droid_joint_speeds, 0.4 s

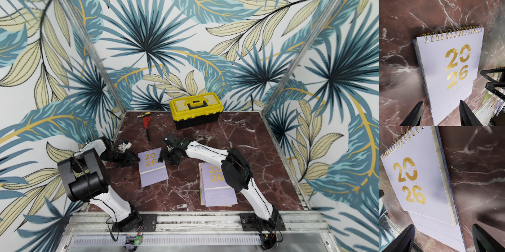R joints 53 137 113 -37 -20 57, 288 191 44, -3 56 -83, 1 -83 -56, 73. L joints 30 105 66 -63 36 20, 286 356 58, 14 -60 -79, 18 -77 61, 47. Camera -35 58 797, 62 -2 -78, -1 -100 1

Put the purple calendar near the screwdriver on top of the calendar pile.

[-0.04, 0.06, 0.09, -0.04, -0.13, 0.06, 0.28, 0.00, 0.02, 0.04, -0.04, -0.02, 0.02, 0.50]
